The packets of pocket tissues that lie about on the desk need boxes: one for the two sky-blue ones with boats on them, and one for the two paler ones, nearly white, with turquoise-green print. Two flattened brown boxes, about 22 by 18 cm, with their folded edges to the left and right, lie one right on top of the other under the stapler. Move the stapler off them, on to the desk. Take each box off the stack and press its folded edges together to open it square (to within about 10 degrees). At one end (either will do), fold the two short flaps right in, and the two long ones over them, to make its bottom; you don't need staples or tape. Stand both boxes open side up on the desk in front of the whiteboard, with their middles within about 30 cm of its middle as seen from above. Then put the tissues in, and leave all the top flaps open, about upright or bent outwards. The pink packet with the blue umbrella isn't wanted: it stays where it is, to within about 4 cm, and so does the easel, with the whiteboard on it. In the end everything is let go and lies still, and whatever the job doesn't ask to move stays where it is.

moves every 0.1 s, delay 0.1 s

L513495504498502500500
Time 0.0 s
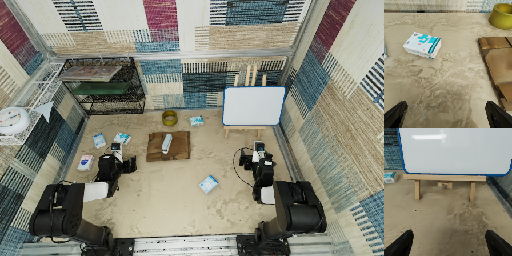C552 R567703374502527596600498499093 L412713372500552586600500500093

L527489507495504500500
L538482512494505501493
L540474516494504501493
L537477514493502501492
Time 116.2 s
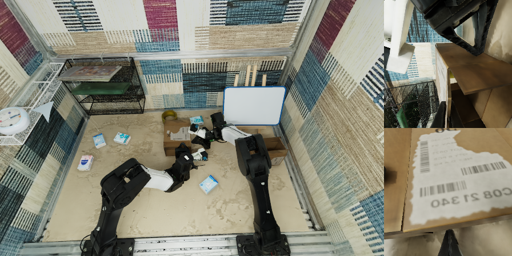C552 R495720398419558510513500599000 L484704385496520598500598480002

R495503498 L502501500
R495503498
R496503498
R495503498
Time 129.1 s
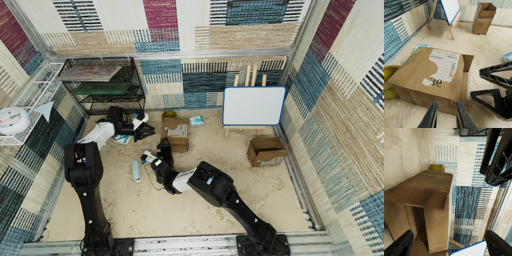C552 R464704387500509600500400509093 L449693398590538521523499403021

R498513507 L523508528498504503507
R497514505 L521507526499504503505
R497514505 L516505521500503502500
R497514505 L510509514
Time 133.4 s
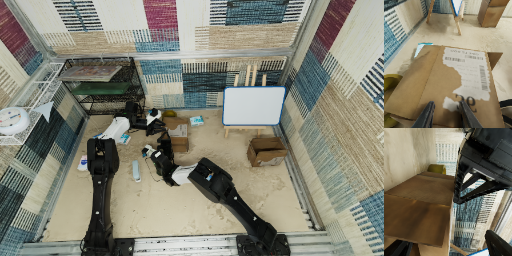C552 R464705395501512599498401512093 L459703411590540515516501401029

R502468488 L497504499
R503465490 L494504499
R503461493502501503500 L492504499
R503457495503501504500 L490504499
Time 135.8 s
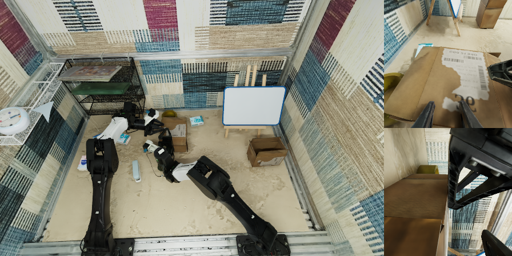C552 R464705402502505600500400505083 L457703411592538514515501401029

R498503499 L499503499498499502500
R498503499 L499503499498499502500
R499503499 L499503499498499502500
L499503499498499502500
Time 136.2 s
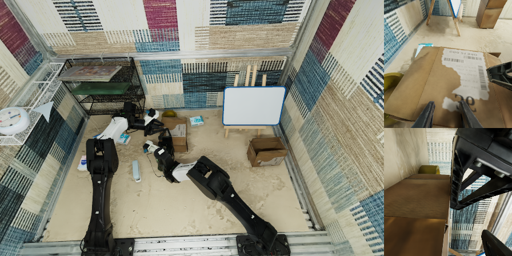C552 R464705402501505600499400505083 L457703411592538514515501401029

L499503499498499502500
L499503499498499502500
L499503499498499502500
L500503499498499502500
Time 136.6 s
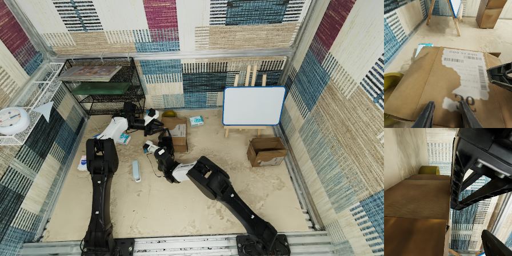C552 R464705402501504600499400504083 L457703411592538514515501401029

L499503499498499502500
L500503499498499502500
R500501500500500500495 L500503499498499502500
R500501500500500500495 L500503499498499502500
R500501500500500500494 L500503499498499502500
R500501500500500500494 L500503499498499502500
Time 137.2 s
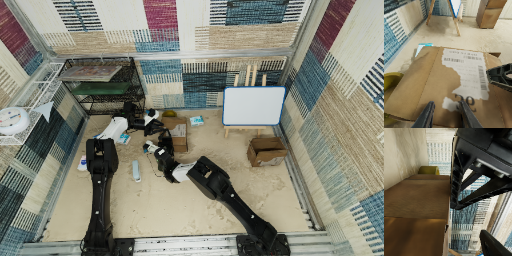C552 R464705402501504600499400504078 L457703411592538515515501401029

R500501500500500500494 L500503499498499502500
R500501500500500500494 L500503499498499502500
R500500500500500500494 L500503499498499502500
R500500500500500500494 L500503499498499502500
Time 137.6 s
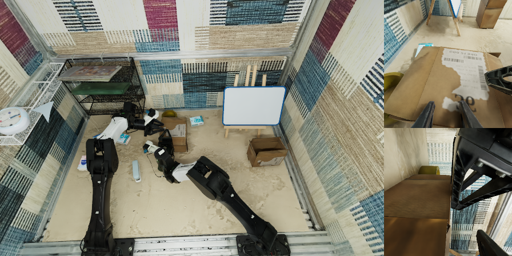C552 R464706402501504600499400504070 L457703411592538515515501401029

R500500500500500500494 L500503499498499502500
R500500500500500500494 L500503499498499502500
R500500500500500500494 L500503499498499502500
R500500500500500500494 L500503499498499502500
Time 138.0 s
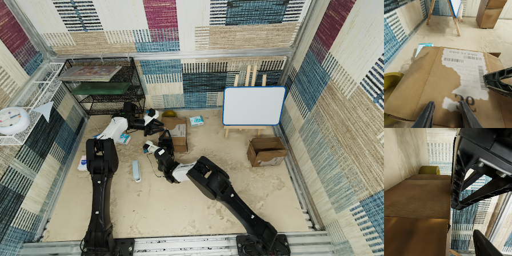C552 R464706402501504600499400504061 L457703411592538515515501401029

R500500500500500500494 L500503499498499502500
R500500500500500500494 L500503499498499502500
R500500500500500500494 L500503499
R500500500500500500494 L500503499498499502500
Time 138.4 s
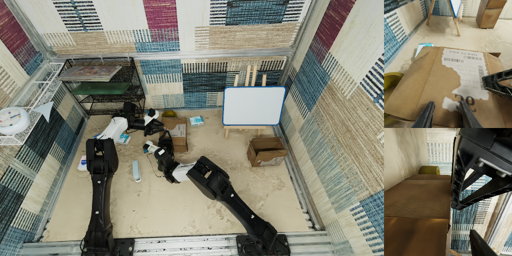C552 R464706402501504600499400504052 L457703411592538515515501401029

R500500500500500500494 L500503499498499502500
R500500500500500500494 L500503499498499502500
R500500500500500500494 L500503499
R500500500500500500494 L500503499498499502500
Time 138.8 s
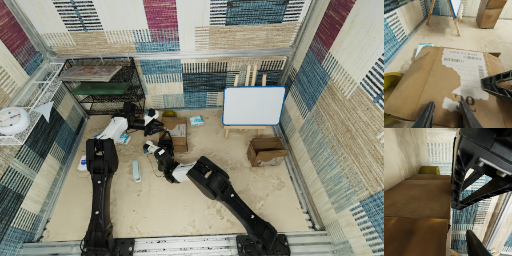C552 R464706402501504600499400504044 L457703411592538515515501401029

R500500500500500500494 L500503499
R500500500500500500494 L500503499
R500500500500500500494 L500503499498499502500
R500500500500500500494 L501503499
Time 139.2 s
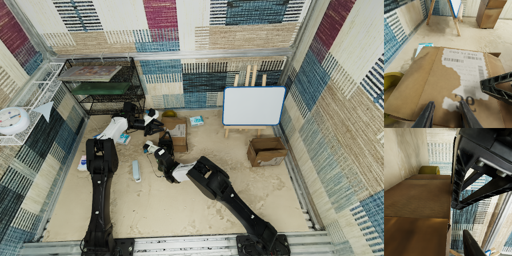C552 R464706402501504600499400504035 L457703411592538515515501401029

R500500500500500500494 L500503499498499502500
R500500500500500500494 L500503499
R500500500500500500494 L500503499498499502500
R500500500500500500494 L500502499
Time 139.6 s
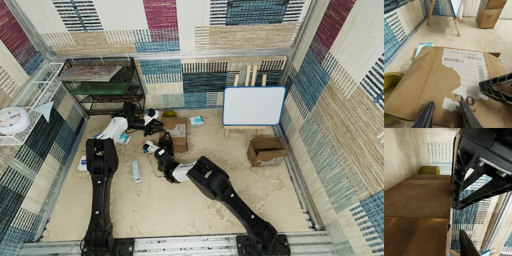C552 R464706402501504600499400504026 L457703411592538515515501401029

R500500500500500500494 L500503499
R500500500500500500495 L500503499
L500503499498499503500
L501503499
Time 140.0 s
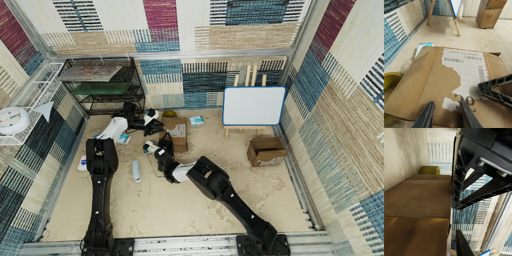C552 R464706402501504600499400504019 L457703411592538515515501401029

L501503499
L500503499
R500500500500500500495 L499503499499499502500
R500499500500500500495 L499503499
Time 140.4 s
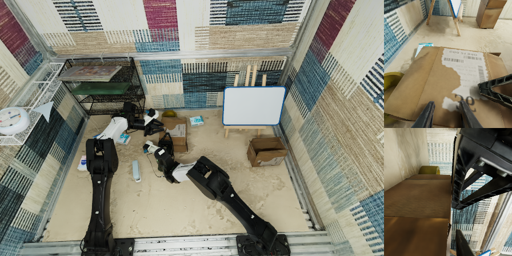C552 R464706402501504600499400504018 L457703411592538515515501401029

R500499500500500500494 L500503499498499502500
R500500500500500500495 L501503499
R500500500500500500495 L501503499
R500499500500500500495 L500503499498499502500
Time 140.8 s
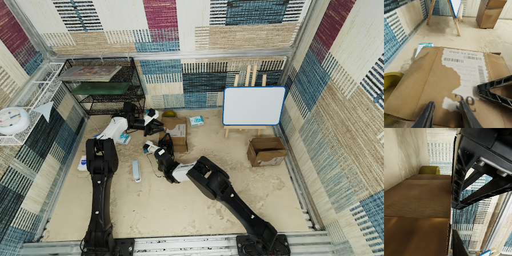C552 R464706402501504600499400504009 L457703411592538515515501401029

R500499500500500500495 L499503499
L499503499498499502500
L499503499499499503500
L500503499499499502500
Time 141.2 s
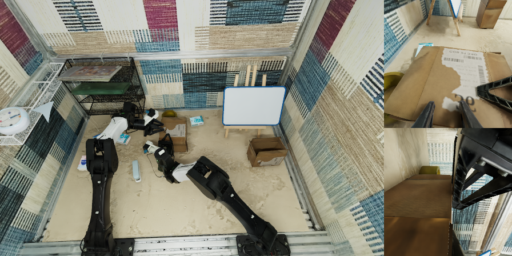C552 R464706402501504600499400504003 L457703411592538515515501401029

R500499500500500500507 L495491499498499502500
R500498500 L490479499498499503500
R500495498 L480470496
R501491496 L471463494
R503478493499494499500 L477464497504501497500
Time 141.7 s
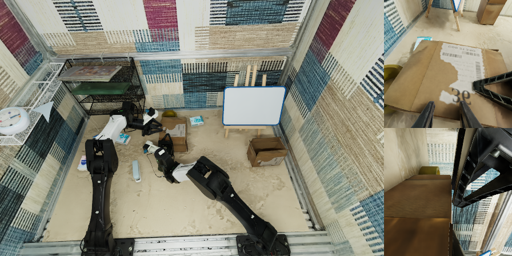C552 R464706402501504600499400504003 L453703409589544513517495402029

R506464491499488499500 L488465500507502495500
R505463492499488499500 L502468502509503494500
R506462485500485501500 L509469504510503494500
R513466479501484502500 L510468506511503493500
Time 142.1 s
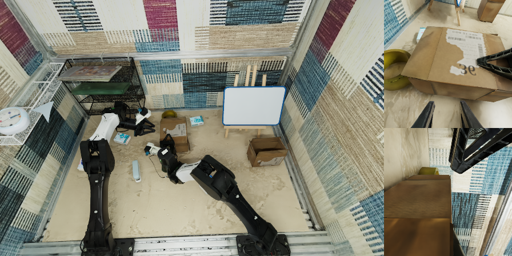C552 R465702399492507599496400507003 L445702408587547513520490402029

R520472470500482501500 L510468507512503493500
R519467468502481503500 L509469507512503493500
R517461468503481505500 L508470506511502494500
R516459467504480507500 L505472504508502495500
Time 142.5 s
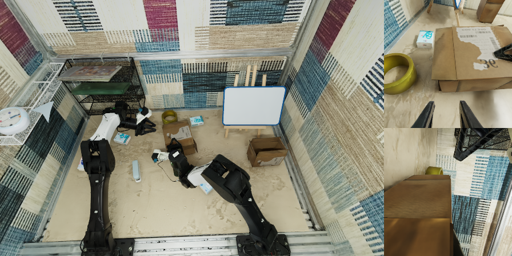C552 R473700390476514596490401511003 L447701408588545513518494402029

R517460467504480507500 L503477502506501496500
R517463467504480506500 L501480500504501497500
R517465466504480505500 L509485487502501496500
R517466465504479505500 L517489475500502494500
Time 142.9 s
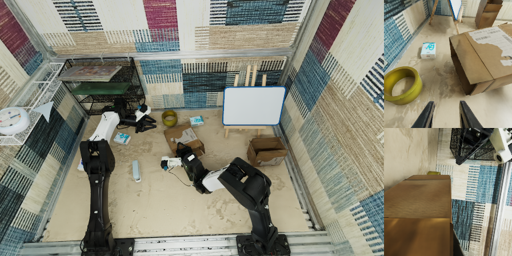C552 R481695379459515590490401511003 L448695409590540515516500401029

R517467464503479505500 L524491467499502493495
R517468463503479504500 L528488469502502491495
R517471462502479503500 L528490472502502491494
R517477461501478502500 L526492473502501491494
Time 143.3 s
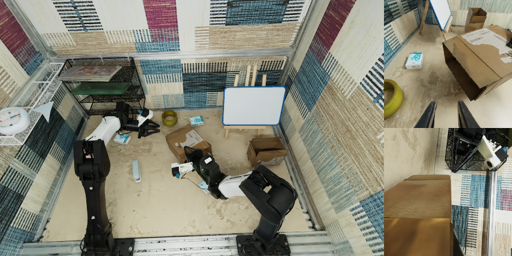C552 R489688369444513582491401509003 L456690397594533511513498401024

R517483460500478500500 L525493475502501491494
R517487459499478499500 L525494473501501490494
R517488457498477499500 L526492474502501490494
R518490457498477499500 L526492474502501490494
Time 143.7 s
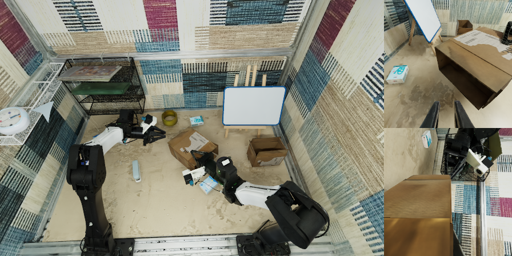C552 R496681359430511570491401507003 L464687385597524509509498400015

R516493458497478498500 L525492477502500491495
R513498461497480497500 L521493482502500492495
R509501465496482497500 L517494487502499493500
R505506473496486497500 L510496496501498496500
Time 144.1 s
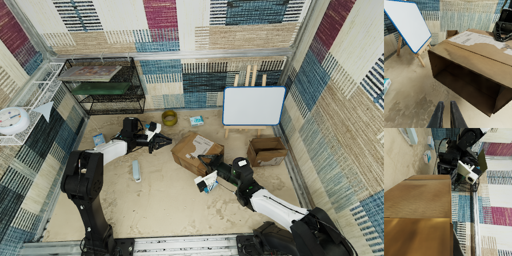C552 R503676350419510558490401504003 L472685375599515505505498400006

R504507477496488498500 L508498497501497497495
R504506479496490498500 L507499497500497497495
R506503481497491499500 L507502494499497497500
R505500482498492499500 L507503496499497498500
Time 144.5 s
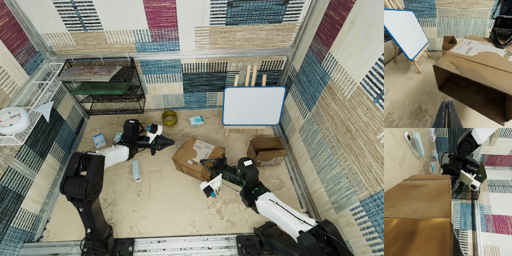C552 R505676345414513549488401506003 L475683372599510504504500400000

R505501484498493499500 L506502498500497498500
R504503485498494499500 L505502498500497499507
R505502486498494499500 L505502498499496499500
R505502486498494499500 L505503497499496499500
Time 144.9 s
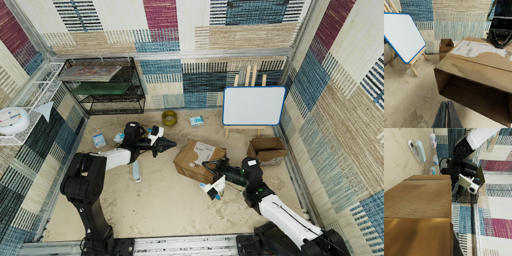C552 R507675342412513545488401505003 L478683369600507502502500400000

R503502488498495499500 L503505500499496499500
R501502490499496500500 L502506504499495500500
R500502492499497500500 L500506506498495501500
R500501494 L500508506498495501500
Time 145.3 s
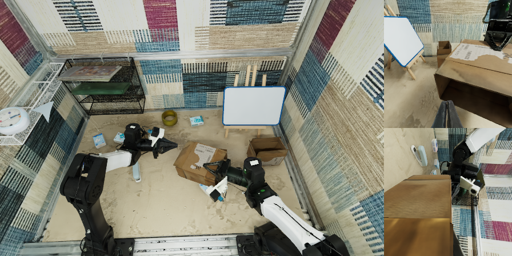C552 R507675340410514542487401506003 L479682367600506501501501400000

R501502494 L500508506498495501500
R501502495 L500508506498495501500
R501502496 L500508506498495501500
R500501497 L500507505498496501500
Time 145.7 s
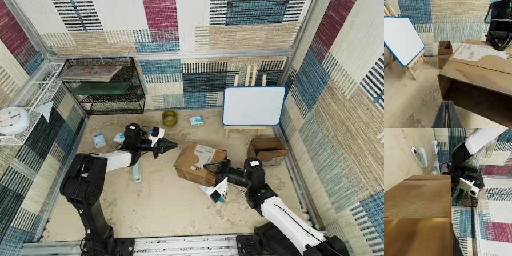C552 R507675339410514541487401506003 L479682368600506503503501400000

R500501499 L500506504498497501500
L500505503
L500505501
L500504500
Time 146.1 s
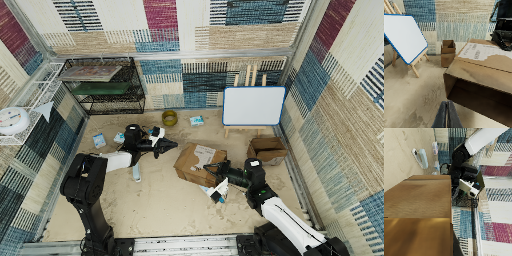C552 R508675339410514540487401506003 L479682369600507506506500400000

L500504499
L500503500
L500503500
L500503500
L500503500
L500502500
hold
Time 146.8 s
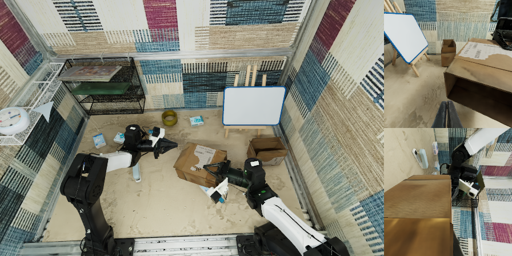C552 R508676339410514540487401506003 L479683369600507507507499400000

hold
hold
R500500500500500500505 L506509504500501500505
L512518509
L522521515
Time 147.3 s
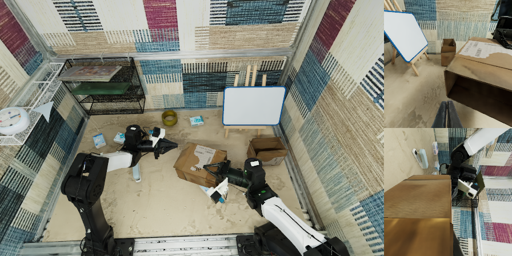C552 R508676339410514540487401506003 L479686369600507506506498400000

L529515520503500499500
L535498522506499498500
L538487522506498498500
L533482508506497498500
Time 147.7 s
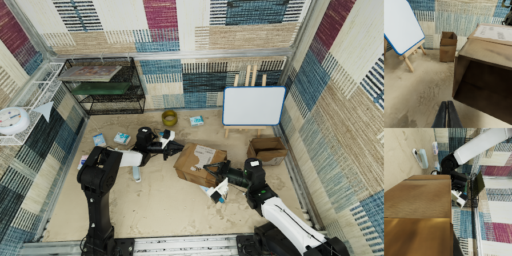C552 R508676339410514540487401506003 L489694372600508502503495400000

L526483496505496498500
L510488481503496499500
L498489471503496499500
L499481466504497498500
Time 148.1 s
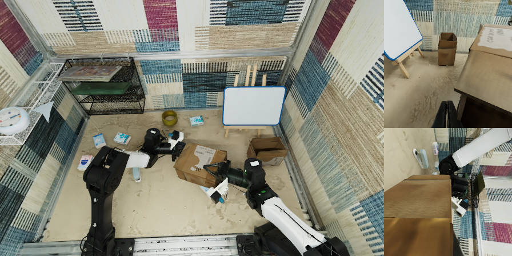C552 R508676339410515540487401507003 L496695369599510503504494400000

L505472466507498497500
L506472478508499496500
L501475488508499496500
L482481497507498497500
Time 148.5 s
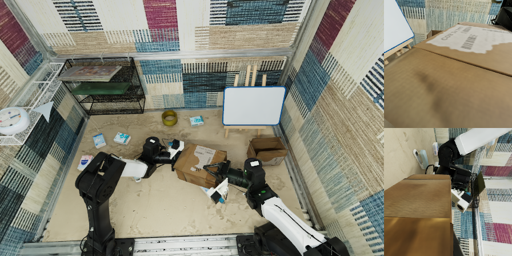C552 R507676338409515540487401507003 L497694358599510503503494400000

L467486498506497497500
L458486497506498497500
L456485490507499497500
L461484480508501497500
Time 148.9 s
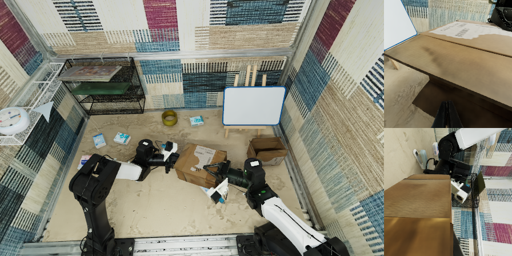C552 R507676338409515540487401507003 L488695357599510506507492401000

L464484471509503497500
L469484467509503497500
L472485463509503497500
L474486462509502497500
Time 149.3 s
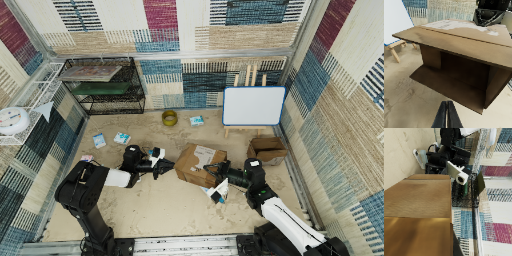C552 R507676338409515540487401507003 L477695348599510506507491401000

L488484460509502498500
L501484460509502498500
L508484466508502498500
L517486481507500498500
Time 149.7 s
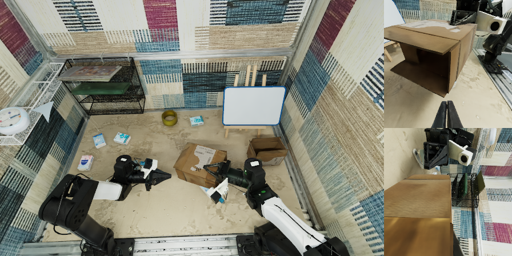C552 R508676339410514540487401506003 L473693335600508504505493400000

L522487498506498499500
L525487517505497499500
L525487532504496498500
L528487538504495498500
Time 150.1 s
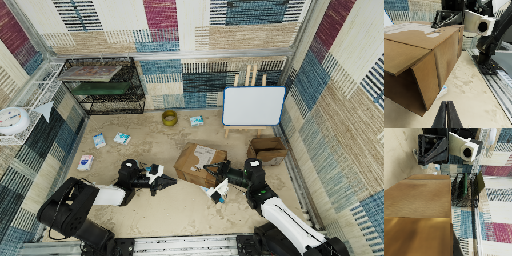C552 R508676339410514540487401506003 L480692331600509501502496400000

L532487532504496498500
L523487522504496498500
R499500498 L512487518504496498500
R498500497 L492487522503497498500
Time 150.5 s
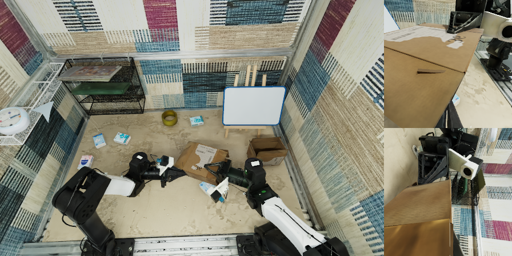C552 R508676340410515542487401506003 L489692339600509503503496400000

R498500497 L480485528503498498500
R499500498 L472485532503499499500
R499500498 L472477530
L478470523502502500500
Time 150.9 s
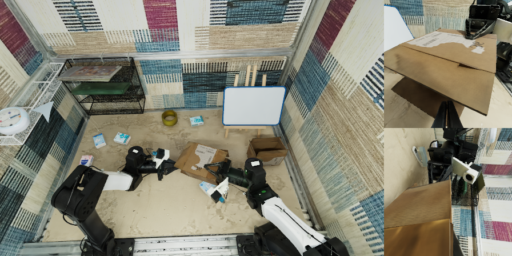C552 R508676339410514541487401506003 L483689348599508507508497400000

L482463519502503499500
L495455512503503499500
L506450507504503499500
L520463497503502499500
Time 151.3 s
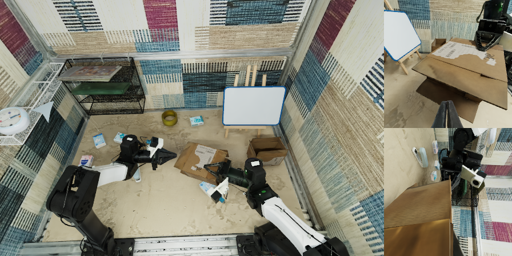C552 R508676339410514541487401506003 L479681356599508507507496400000

L528476488503502499500
L525502488
L517517494
L515527498502496499500
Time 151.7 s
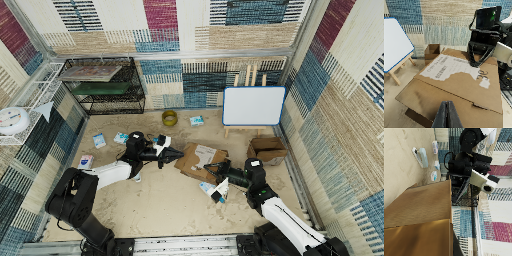C552 R508676339410514541487401506003 L487676352600507502502498400000

L519531497501496500500
L514520498502497499500
L506506502504497498500
R500498501 L488502511506496497500
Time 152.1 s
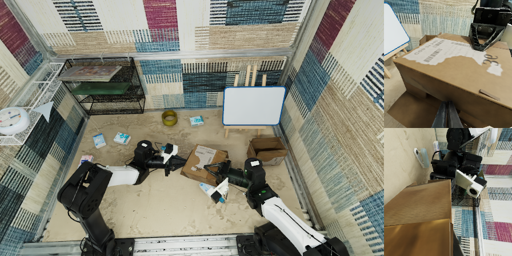C552 R508676339410515541487401507003 L492688349600509502503495400000

R500498500 L475507515505497498500
L467514517503498499500
L469524515503499499500
L479530507505502498500
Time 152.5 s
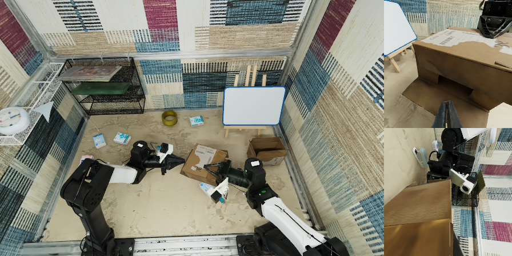C552 R508676339410514541487401506003 L485692354599509507507495400000

L485535502505503498500
L501531495506503498500
L514522490508502498500
L524503489509501497500
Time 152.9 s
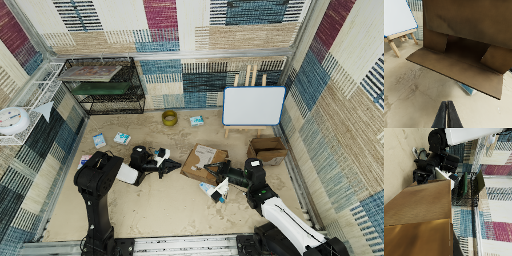C552 R508676339410514541487401506003 L482706355599509505506491401000

L530489488509500498500
L521468494507498498500
L509456501506497498500
L506445504505496498500
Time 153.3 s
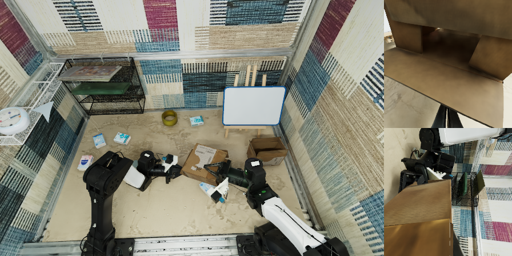C552 R508676339410514541487401506003 L490706349600509502502495400000

L509446502504497498500
L509463501501497499500
R500503500 L506475502
R500503500 L502479504
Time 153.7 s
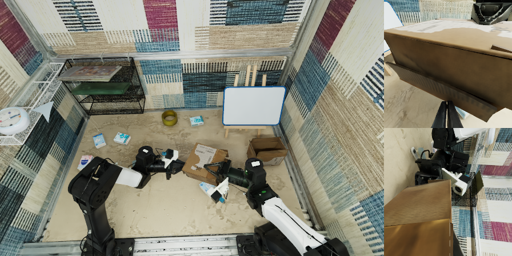C552 R508675339410513541488401505003 L492694349600508504504498400000

R500503500 L493484509
R500503500 L487485512503498498500
R500503500 L483487513504499498500
R500502500 L483488512504499498500
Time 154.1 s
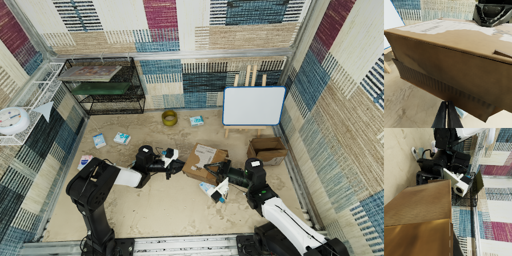C552 R508675339410514541487401505003 L491694350599509505505495400000

R500502500 L486489509504501498500
L490489506505501498500
L490490506505501498500
L490491507505501499500
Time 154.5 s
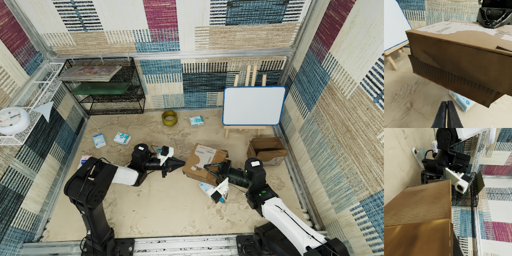C552 R508675339410514541487401506003 L487694352599509505506495400000

L490492507505501499500
L491493507505501499500
L494492505505501499500
L496492504504501499500
